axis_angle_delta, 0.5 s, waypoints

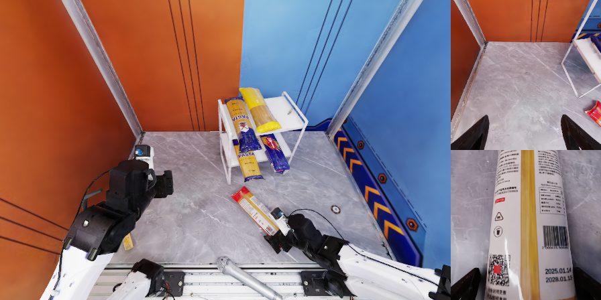R 179 -142 18, 50 43 -75, 65 -76 -1, 97. L 256 271 313, 84 4 -55, 4 -100 -1, 76. Camera -54 57 792, 65 0 -76, 0 -100 -1

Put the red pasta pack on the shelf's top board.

right position: 0.7 0.6 -0.3; rotation: 0.59 -0.81 0.01 2.3; gripper: 9.7
left position: 0.5 0.9 -0.5; rotation: 0.03 0.00 -1.00 2.3; gripper: 7.7
